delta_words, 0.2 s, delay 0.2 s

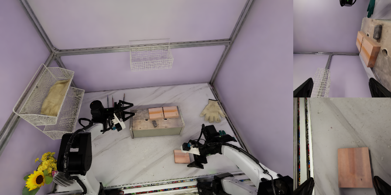R 217 803 221, -61 79 -6, 4 10 99, 91. L -94 640 426, 99 0 14, 0 100 -3, 80. Camera 882, -1 78 63, 100 2 0

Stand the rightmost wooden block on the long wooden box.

R left 5 down 2 away 13 tipaway 5 ccw 1 tipleft 2 open 1 L right 0 open 1
